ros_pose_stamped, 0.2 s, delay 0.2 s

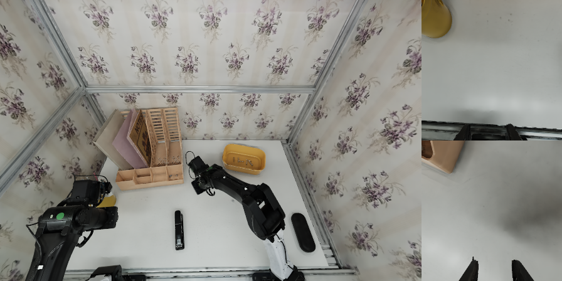R 385 -2 63, 31 16 -94, 52 -85 3, 28. L 181 314 211, 33 3 -94, 7 -100 -1, 28. Camera -63 -26 883, 68 -3 -73, -2 -100 2
right_pose: {position: {x: 0.3845, y: -0.0016, z: 0.0630}, orientation: {x: -0.947, y: -0.268, z: -0.175, w: 0.036}}
right_gripper: {position: 0.0280}
left_pose: {position: {x: 0.1810, y: 0.3144, z: 0.2107}, orientation: {x: -0.985, y: -0.035, z: -0.169, w: 0.010}}
left_gripper: {position: 0.0280}

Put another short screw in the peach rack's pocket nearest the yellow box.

right_pose: {position: {x: 0.3582, y: -0.0712, z: 0.0638}, orientation: {x: -0.932, y: -0.342, z: -0.116, w: 0.026}}
right_gripper: {position: 0.0284}
left_pose: {position: {x: 0.1809, y: 0.3143, z: 0.2106}, orientation: {x: -0.985, y: -0.035, z: -0.169, w: 0.010}}
left_gripper: {position: 0.0276}
